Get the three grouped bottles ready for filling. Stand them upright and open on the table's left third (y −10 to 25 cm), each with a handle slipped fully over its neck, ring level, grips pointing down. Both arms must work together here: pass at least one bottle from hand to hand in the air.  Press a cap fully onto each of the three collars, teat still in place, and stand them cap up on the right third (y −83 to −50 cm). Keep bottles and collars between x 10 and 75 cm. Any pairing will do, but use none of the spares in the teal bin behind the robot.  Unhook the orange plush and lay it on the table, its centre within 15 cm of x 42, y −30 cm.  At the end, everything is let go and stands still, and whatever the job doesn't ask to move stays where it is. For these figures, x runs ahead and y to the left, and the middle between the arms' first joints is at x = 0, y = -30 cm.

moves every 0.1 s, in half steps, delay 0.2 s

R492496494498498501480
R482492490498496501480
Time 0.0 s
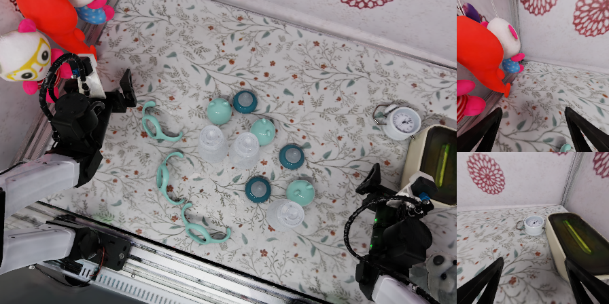C576 R600666277541529587590501457094 L431659339503529596600497497094

R466484480496492501489
R451474475496486501500
R440470468494482500500
R434476464490480501500
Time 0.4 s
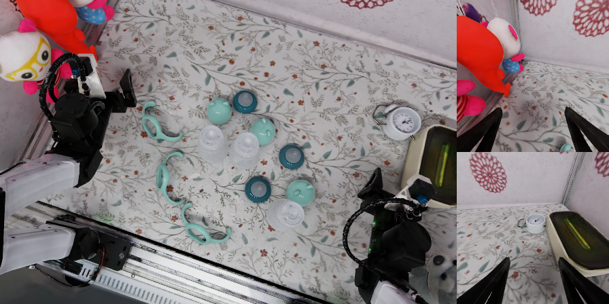C576 R597665275539531587591501459074 L431659339503529596600497497094

R429486459488478502500
R426498458484478503500
R427504454482476504500
R427506454482476502500
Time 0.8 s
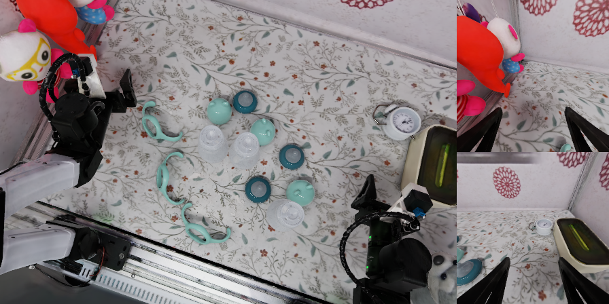C576 R587656270531528591595500468074 L431659339503529596600497497094

R428506453482474502500
R428508453481474500500
R430508452479472501500
R429498455479472501500
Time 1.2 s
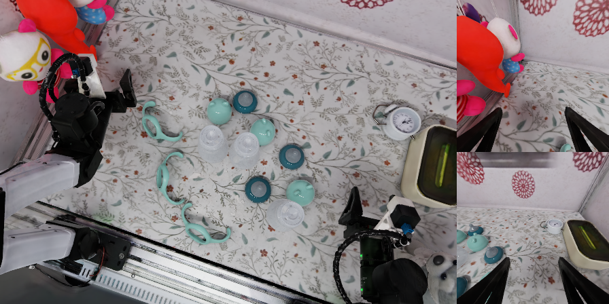C576 R576651264519529594598500480074 L431659339503529596600497497094

R427486456477470500500
R426474458477468500500
R428474453470466498500
R429476449463466498500
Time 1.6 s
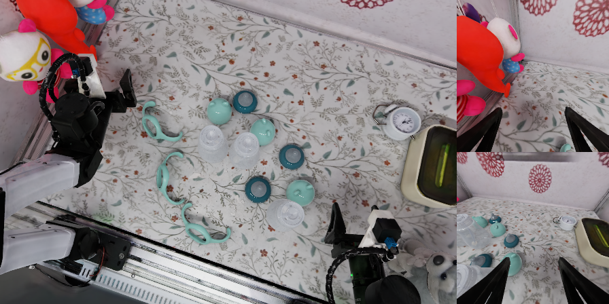C576 R565650258505536593600499495074 L431659339503529596600497497094

R428476447456464496500
R428478447451464494500
R437488448448466491500
R444492448450468490500
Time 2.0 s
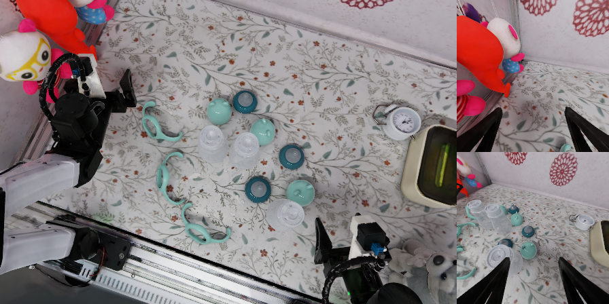C576 R553643252488550586599499514074 L431659339503529596600497497094

R458494451456474490500
R465492455463478492500
R475492464472482493500
R481492471481486494500
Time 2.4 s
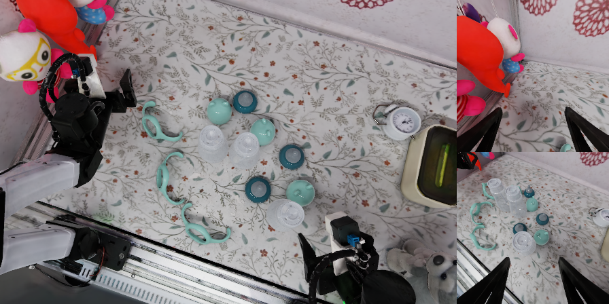C576 R544641246479569569595499530074 L431659339503529596600497497094

R489492481489492498500
R493490486496494499500
R495486493
R494482496
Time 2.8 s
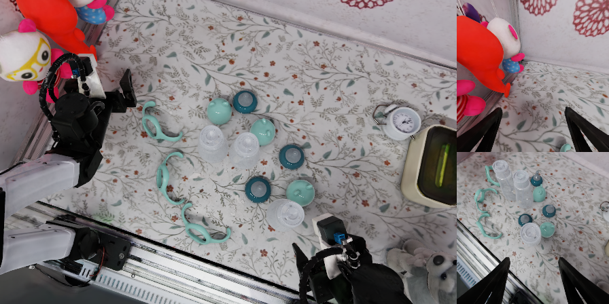C576 R542642243477577560593500536074 L431659339503529596600497497094

R495482498
R494480500
R496484499
R496490499
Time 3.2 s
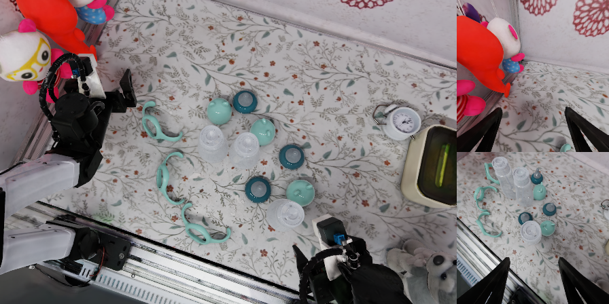C576 R542642242477577559593500536074 L431659339503529596600497497094

hold
hold
hold
hold
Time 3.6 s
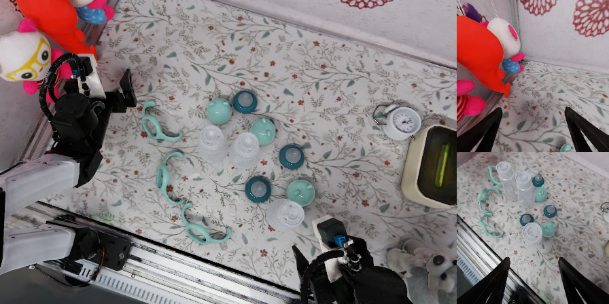C576 R541640242476577559593500537074 L431659339503529596600497497094

R498504507504500501500
R496510512508500504500
R491522522515500505500
R486536532520500508500
R482548545525500510500
R479544554532502512500
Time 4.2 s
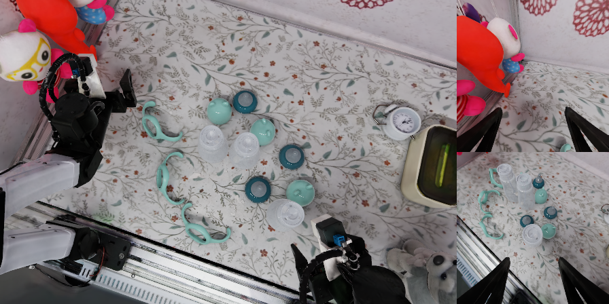C576 R540642243475575561593500538074 L431659339503529596600497497094

R476544564519502506500
R475542568504504501500
R479536567493504498500
R486536556488506496500
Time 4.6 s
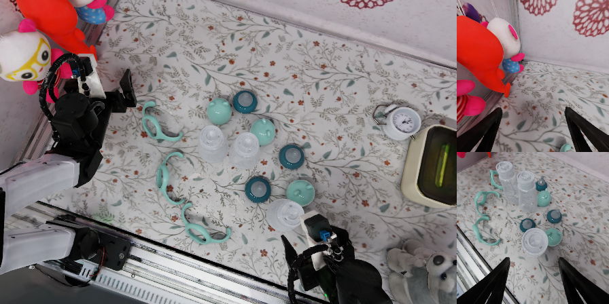C576 R537651248472570565592500540074 L431659339503529596600497497094

R489516542493506498500
R492496537500506500500
R497490527504506501500
R500494519504506501500
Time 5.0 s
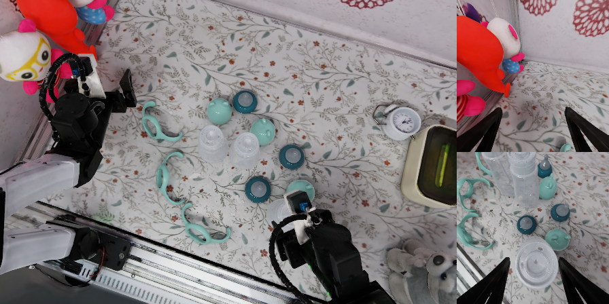C576 R535660254475579556592501540074 L431659339503529596600497497094

R502494512504506501500
R502494512504506501500
R502494512504506501500
R504496511504506501500
R503496509504504501460
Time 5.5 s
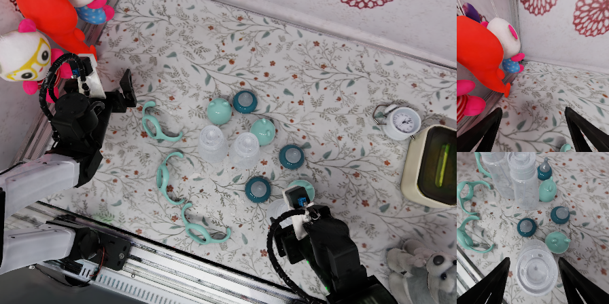C576 R534659255475579556592501540074 L431659339503529596600497497094

R503496508503502501460
R501500504503502501460
R501500502500502500460
R501500502500500500460
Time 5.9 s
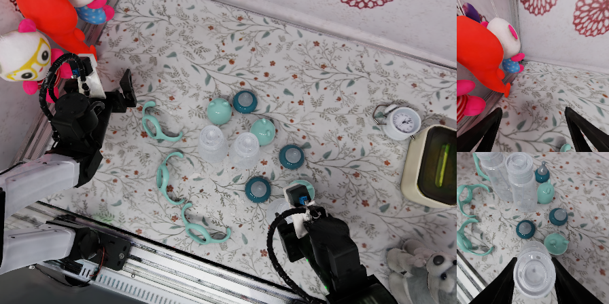C576 R534659256476578558592500538052 L431659339503529596600497497094

R502502499500500500460
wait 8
R496484495 L514492487502508499500
R491466493 L529486473504516499500
R480428503500488500490 L554470447506534498500
R469392515500478500490 L576456427510548499500
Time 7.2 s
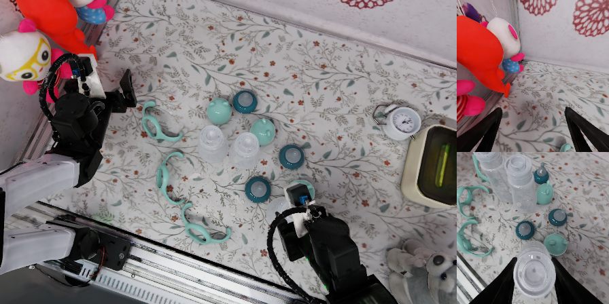C576 R534658257476577559593500538052 L432659339504529596600497496094

R459370540497462499490 L599444408515562499500
R450374549492448496490 L616444396516572498500
R446394553487440494490 L624450387517578500500
R442408546485436493490 L624454382518582502500
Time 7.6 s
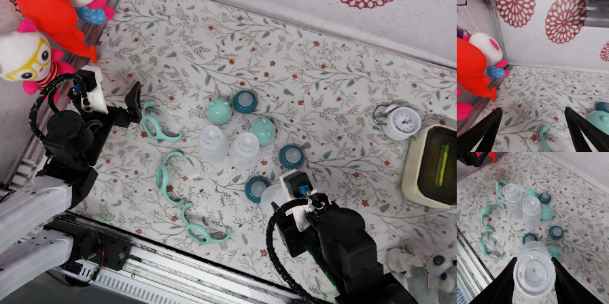C576 R529638263468573560588499547052 L443650328526521594597496474094

R440430534485440495490 L625458380516586503500
R441446525483444495490 L623458379515586505500
R446472510483450495490 L621460375513588506500
R450486503483454495490 L620454376511590507500
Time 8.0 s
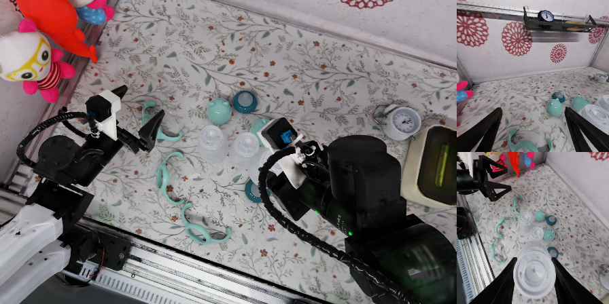C576 R519619277455573551573497569052 L461640311562509578579500438094

R457506487484460497490 L610446385510584505500
R460514478484466497490 L599442395510578503500
R474518473485476499490 L580454408508566504500
R481516477487482500490 L566464422506558504500
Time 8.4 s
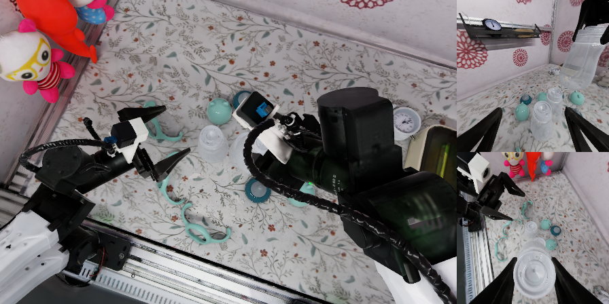C576 R513613282448575541558497581052 L480633293589508545545505411094

R487514481489488500490 L547474441503544503500
R490512484490492501490 L533478455503534503500
R492512488490494501490 L519482470504520501500
R490512489490494501490 L510484482504512501500
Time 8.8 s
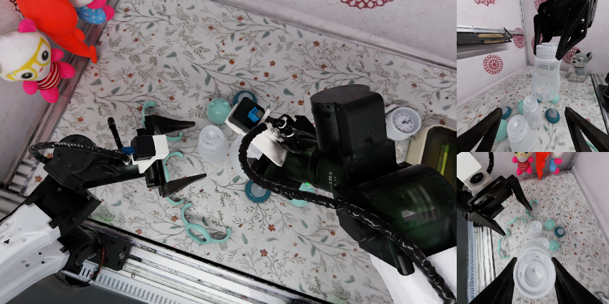C576 R511614280446576536553497585052 L490628283598509520519506402094

R490510491492496501490 L505488490504508499500
R494508494494496500490 L502486495504506499500
R496502495 L503484497504504499500
R499498498 L503484497506504498500
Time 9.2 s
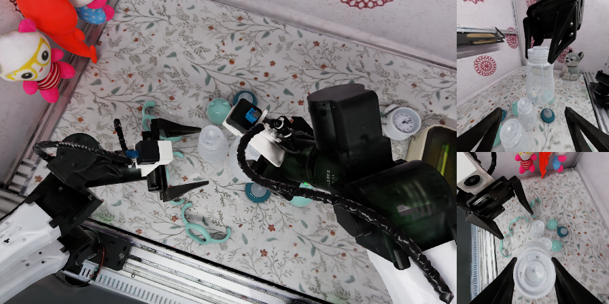C576 R510615279445577532551500586052 L491628280599510514513506401094

L503486497
L502492499
L500496500
hold
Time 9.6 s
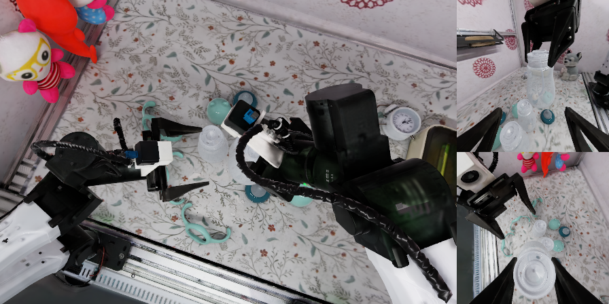C576 R510615278445577531550502586052 L492627280599509513512508401094

hold
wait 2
L519504500497504503500
L538508499493510505500
L571514496489518510500
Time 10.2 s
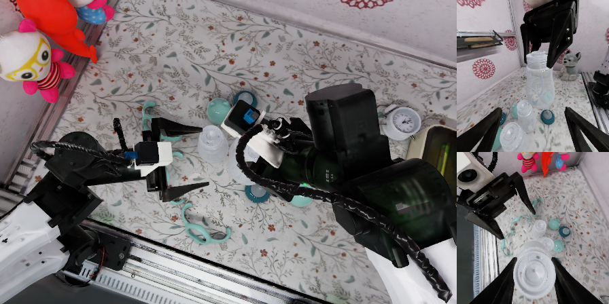C576 R510615278445577531550502586052 L492626280599509512511509401094

L591518494488524513500
L590514492489522510500
L580514491493520509500
L556514491494514506500
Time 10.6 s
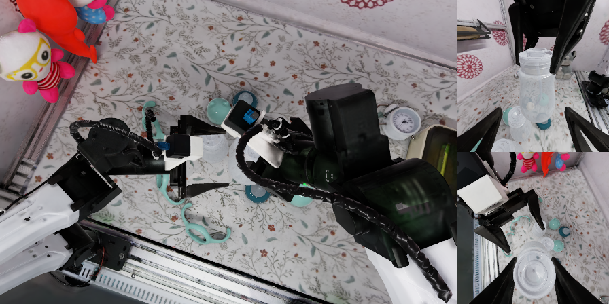C576 R510615278445577531550502586052 L504629279599515501500503400094

L542512494495510504500
L521508495497506503500
L509506497
L503502497
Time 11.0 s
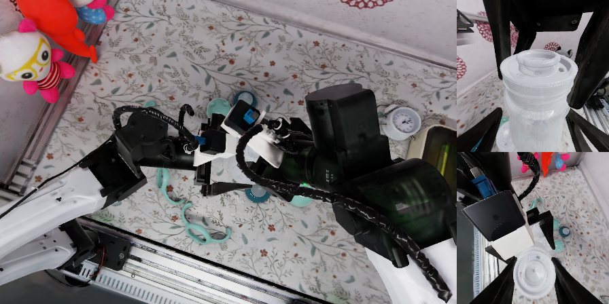C576 R510615278445577531550502586052 L514630278598518493493500400094

L501502497
L501504497
L501504496
L501506497498500501460
L501504497498500501460
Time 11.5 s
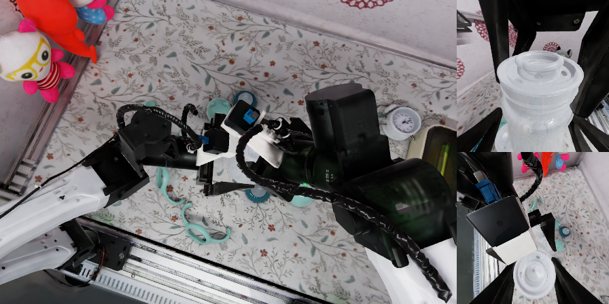C576 R510615278445577531550502586052 L514630278598518492492500400094

L499504498498500501460
L500504500498500501460
L500504500498500501460
L500504500498500501460
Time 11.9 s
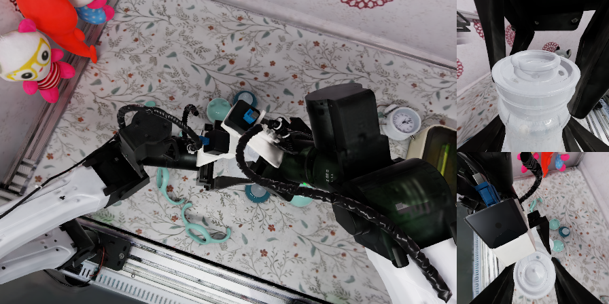C576 R510615279445577531550501586052 L514630278598519491491499400072

hold
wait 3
R499500498500502500521
R499500498500502500521
R500500500500500500519
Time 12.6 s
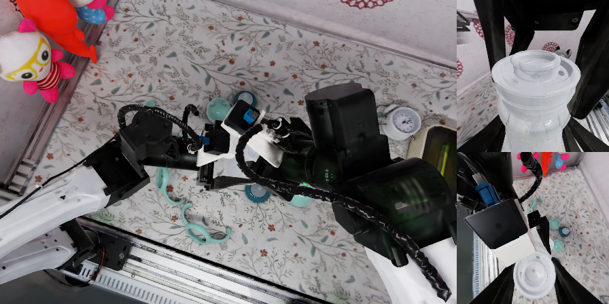C576 R510616279445578531550501586052 L514631278598519491491499400072

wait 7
R519494487
R536486477
R573486455498510501500
R606486433497518499500
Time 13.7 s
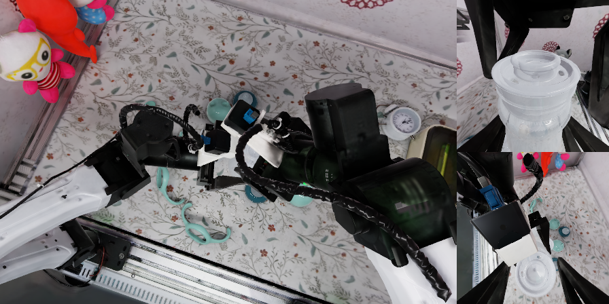C576 R510615279445578531550501586071 L515631278598519491491498400072

R634508417495540498500 L495496521502494499490
R642528414495558498500 L489496542502488499490
R647552419496574499500 L480494583502476499490
R653558434501586497500 L473492617502466499490
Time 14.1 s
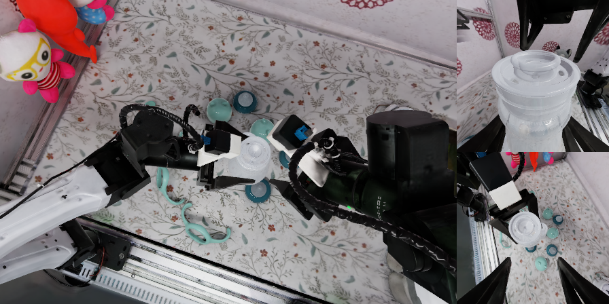C576 R527615271450578538562501578071 L514631278598519492492498400072

R657556447508596499500 L471490652502458499490
R657552451513602500500 L471488671502454499490
R650548456515600499500 L469486683504450499490
R641542461516594498500 L465486684504448499490
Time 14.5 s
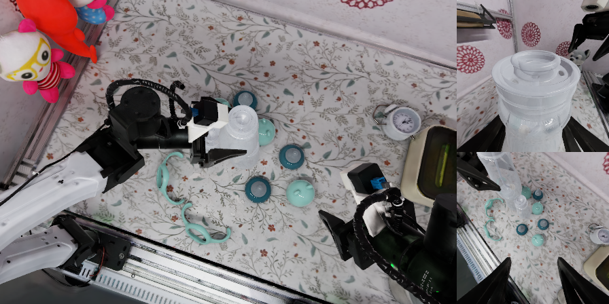C576 R551624257471578555590502544071 L509632295598520507508498400072

R619534471515582499500 L465490684506448498490
R604530476513570500500 L464494687506446498490
R577520484511552500500 L460504688506446498490
R560516490508540499500 L458510688506444498490
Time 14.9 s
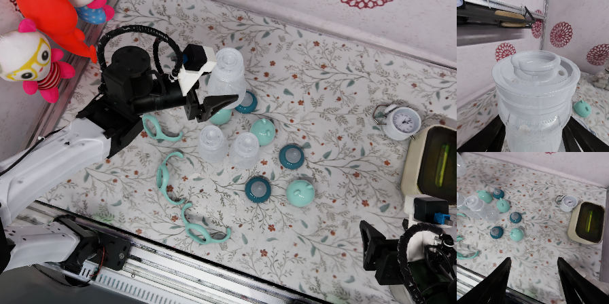C576 R571631249500575566600500499071 L503632322593521532533497406072

R535508496508524497500 L455520687506444498490
R521504499505516496500 L455528685506444498490
R515502501503510497500 L453542680508442497490
R513502500501508497500 L451554676508442497490
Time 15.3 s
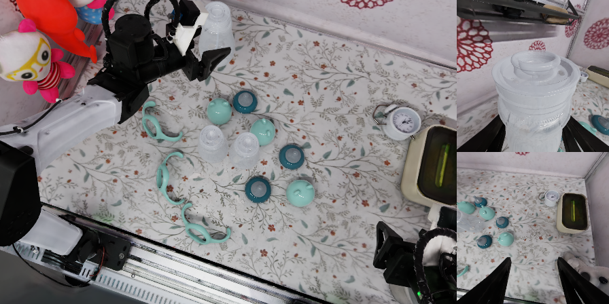C576 R579634247512573568598501481071 L498637350581522554556498417072

R511504500501506497500 L451568670508442497490
R508502499 L450576666508440499490
R506504500 L450578649508442499490
R506502498 L451580632508446499490
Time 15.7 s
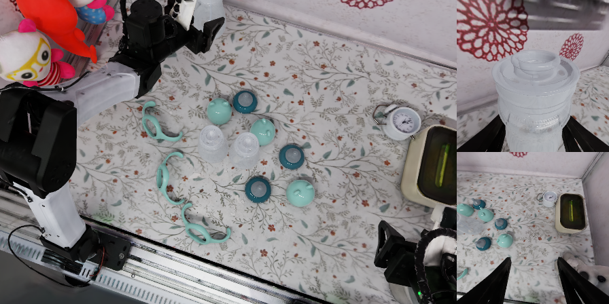C576 R580633248514572568598501479071 L493649374565523572575498434072

R504502499 L457574600508456497490
L462572579509464497490
L469558551508474497490
L476546536509482497490
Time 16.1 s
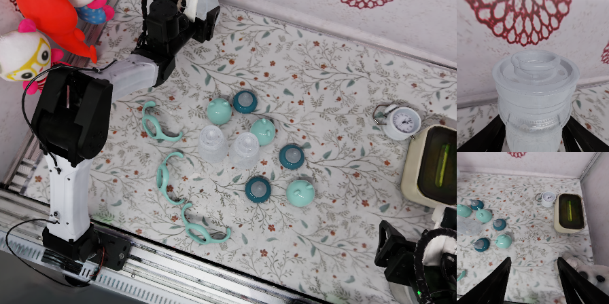C576 R580634248515572568598501478071 L489664391548524585587499451072

L481530526509488497490
L486520522511490496490
L488508521509492497490
L488504519508492497490
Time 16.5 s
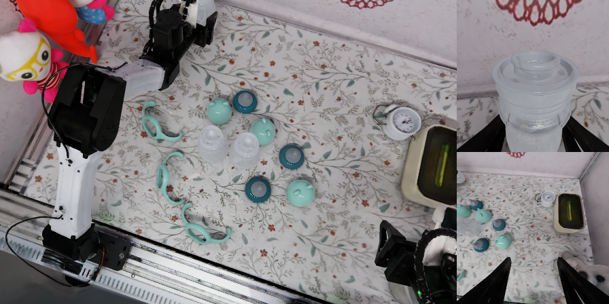C576 R580634247515572568597501477071 L487673394542524587590500457072

L490498518508494497490
L490500518508494497490
L489502517506494498490
L489504517506494498490
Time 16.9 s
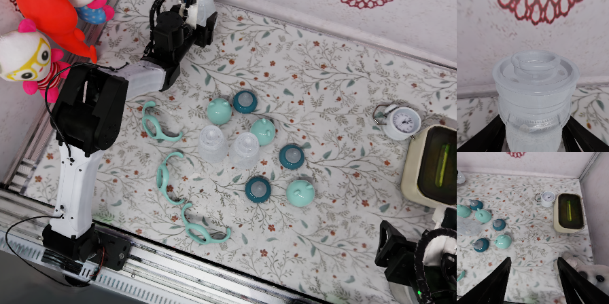C576 R580634247515572568597501477071 L487674395542522588590500457072

L488508513502494499490
L490506508
L493500505
hold
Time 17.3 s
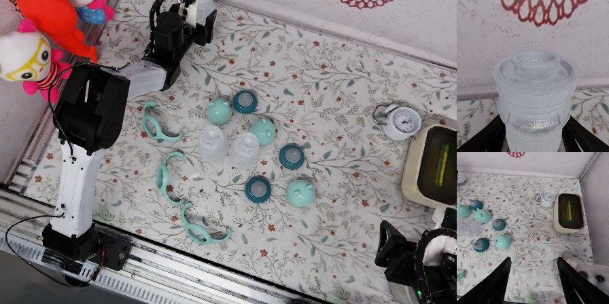C576 R581634247515572568597501477071 L486674396540520589591500459072

hold
hold
hold
hold
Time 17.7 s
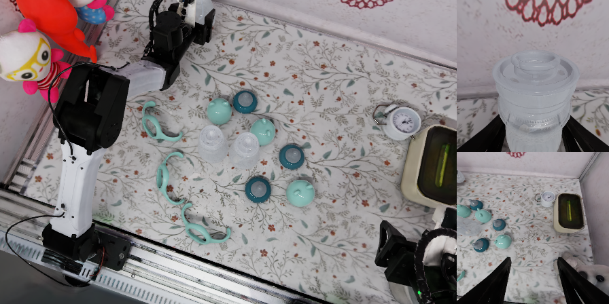C576 R581634247515572568597501477071 L485674397539520590592500460072

L502500499500502500523
L502500499500500500523
L502500499500500500520
hold
hold
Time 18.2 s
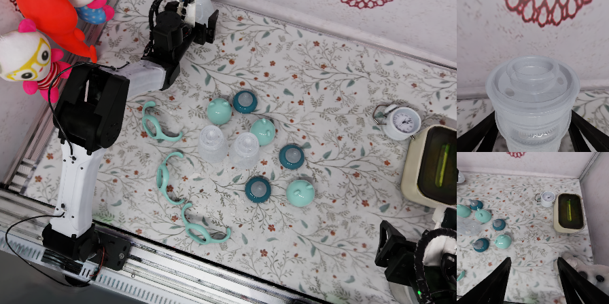C576 R581634247515572568597500477071 L485674397539520590592500460092

hold
L494498483
L489494468
L476486438496500499500
L472462419497500497500
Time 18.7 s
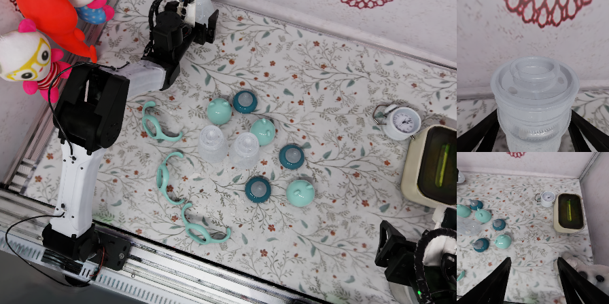C576 R581634247515572568597500478071 L485675396539520590592500460092

L482428419486496484500
L496410429475492471500
L507424436460488463500
L511462428443486465500
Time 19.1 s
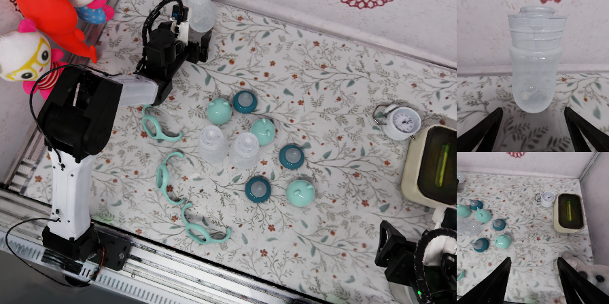C576 R581634247515572568597500478071 L480678384538529588592495462092

L511504416431482467460
L503528406422480470460
L496536398421474473460
L491530395421470475476
